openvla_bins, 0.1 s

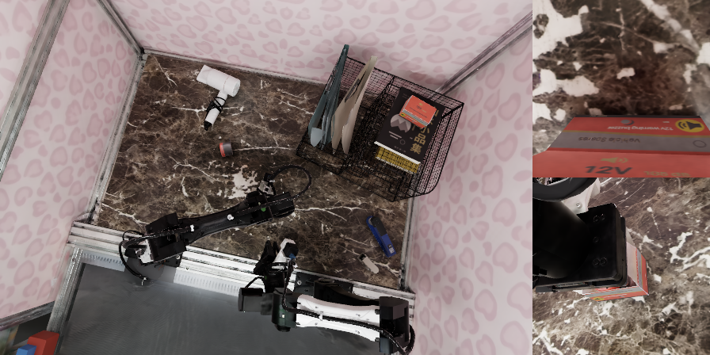R 15 210 892, -6 -68 73, 88 30 36, 21. L -26 100 1017, -5 0 100, 96 29 4, 49. Camera 1068, 0 -18 -98

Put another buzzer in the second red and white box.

128 128 128 128 128 128 54 128 128 128 128 127 128 31
